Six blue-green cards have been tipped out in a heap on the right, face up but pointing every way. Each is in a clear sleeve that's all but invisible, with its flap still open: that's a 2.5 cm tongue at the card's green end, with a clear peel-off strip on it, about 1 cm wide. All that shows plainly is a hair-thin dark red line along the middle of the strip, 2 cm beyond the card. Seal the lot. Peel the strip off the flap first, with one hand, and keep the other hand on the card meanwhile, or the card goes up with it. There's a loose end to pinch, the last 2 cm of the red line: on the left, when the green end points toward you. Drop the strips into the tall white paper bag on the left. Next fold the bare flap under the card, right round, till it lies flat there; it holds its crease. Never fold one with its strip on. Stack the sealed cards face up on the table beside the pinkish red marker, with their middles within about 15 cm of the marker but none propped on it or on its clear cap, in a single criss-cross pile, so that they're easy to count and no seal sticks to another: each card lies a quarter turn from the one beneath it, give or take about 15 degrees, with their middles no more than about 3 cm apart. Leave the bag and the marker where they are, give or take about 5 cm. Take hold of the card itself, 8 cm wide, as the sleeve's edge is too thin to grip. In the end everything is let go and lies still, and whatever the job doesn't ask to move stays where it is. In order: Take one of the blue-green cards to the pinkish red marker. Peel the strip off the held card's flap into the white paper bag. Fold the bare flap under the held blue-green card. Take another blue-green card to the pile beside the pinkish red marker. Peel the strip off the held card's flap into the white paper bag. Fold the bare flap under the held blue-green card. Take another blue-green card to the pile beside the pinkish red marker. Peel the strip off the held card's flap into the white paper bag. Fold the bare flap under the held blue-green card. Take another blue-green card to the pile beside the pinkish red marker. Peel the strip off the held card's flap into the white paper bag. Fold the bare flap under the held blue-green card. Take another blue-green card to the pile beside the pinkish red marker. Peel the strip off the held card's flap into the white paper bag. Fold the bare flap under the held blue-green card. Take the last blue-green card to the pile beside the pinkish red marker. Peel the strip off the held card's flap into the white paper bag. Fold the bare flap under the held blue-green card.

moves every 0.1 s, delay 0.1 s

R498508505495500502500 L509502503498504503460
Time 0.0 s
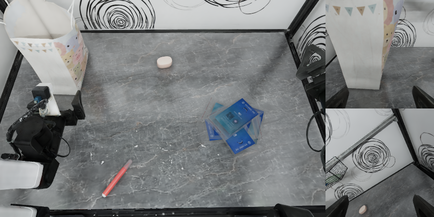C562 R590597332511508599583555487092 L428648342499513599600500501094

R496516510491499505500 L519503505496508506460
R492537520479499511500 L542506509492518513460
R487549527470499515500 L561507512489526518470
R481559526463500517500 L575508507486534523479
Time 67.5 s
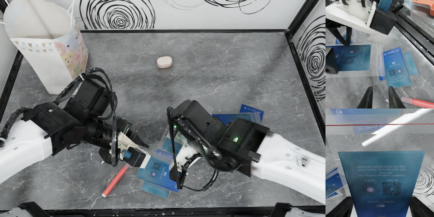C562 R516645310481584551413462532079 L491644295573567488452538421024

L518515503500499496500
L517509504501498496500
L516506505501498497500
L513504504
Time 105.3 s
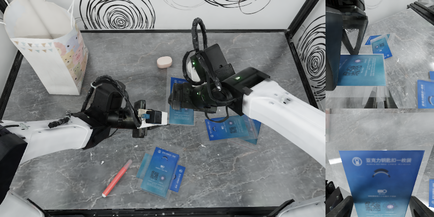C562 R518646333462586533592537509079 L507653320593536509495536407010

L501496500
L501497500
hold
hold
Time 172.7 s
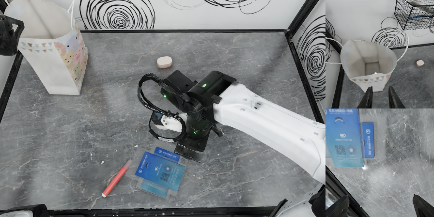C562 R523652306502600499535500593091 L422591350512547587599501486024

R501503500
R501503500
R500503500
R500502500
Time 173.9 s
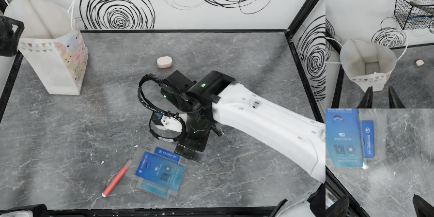C562 R523652306503600498536501593091 L422591350512547587599501486024

hold
hold
hold
hold
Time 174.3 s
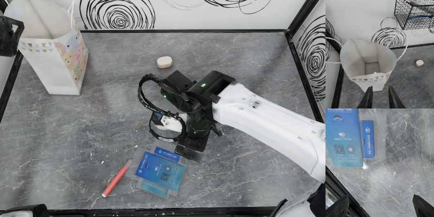C562 R523652306503600498536501593091 L422591350512547587599501486024

hold
hold
hold
hold
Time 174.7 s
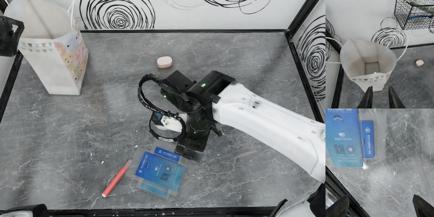C562 R523652306503600498536501593091 L422591350512547587599501486024

done
